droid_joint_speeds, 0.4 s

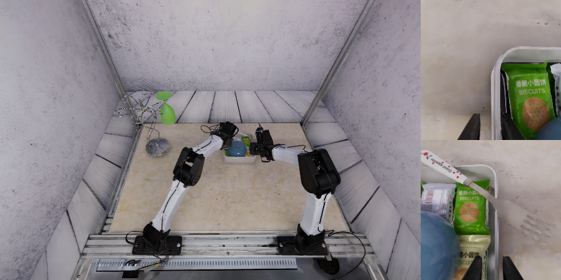R joints 18 115 71 -5 8 15, 492 -177 67, 66 5 -75, 0 -100 -7, 20. L joints -33 148 127 -37 -15 -29, 545 9 44, 58 -4 -81, 0 -100 5, 19. Camera -145 83 882, 65 0 -76, 0 -100 0

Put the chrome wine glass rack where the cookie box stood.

[0.02, -0.26, 0.15, -0.39, 0.00, 0.02, 0.76, -0.04, -0.28, 0.06, -0.26, -0.23, -0.05, 0.77]
